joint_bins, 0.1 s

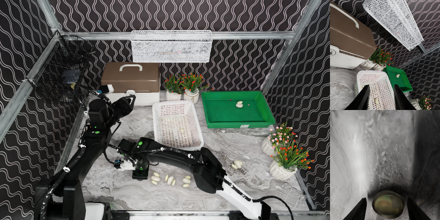R joints 66 146 130 -67 -3 -22, 202 173 22, -1 14 -99, 100 -2 -1, 60. L joints -3 76 50 18 26 -43, 422 208 287, 87 -48 -13, -25 -65 71, 37. Camera -124 56 884, 63 0 -78, 0 -100 0

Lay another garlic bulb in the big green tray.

128 128 127 128 128 128 153 128 128 128 128 128 128 97
